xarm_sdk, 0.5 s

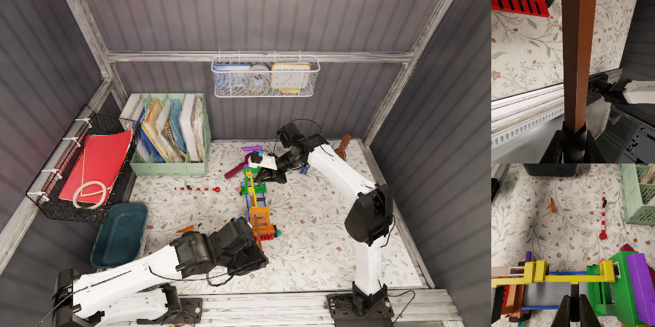R 374 6 206, -5 72 -69, 100 7 0, 7. L 91 16 197, 7 -67 -74, 7 -73 68, 17. Camera -107 67 894, 63 -1 -78, -2 -100 0
right.set_servo_cartesian([374.2, 6.0, 205.9, 180.0, -46.0, 94.1])
right.set_gripper_position(69)
left.set_servo_cartesian([91.2, 16.4, 196.8, 137.4, -0.3, 5.7])
left.set_gripper_position(160)

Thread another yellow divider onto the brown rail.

right.set_servo_cartesian([373.4, 5.0, 206.5, 180.1, -45.7, 93.9])
right.set_gripper_position(0)
left.set_servo_cartesian([86.9, 16.5, 196.8, 137.5, -1.0, 6.4])
left.set_gripper_position(0)
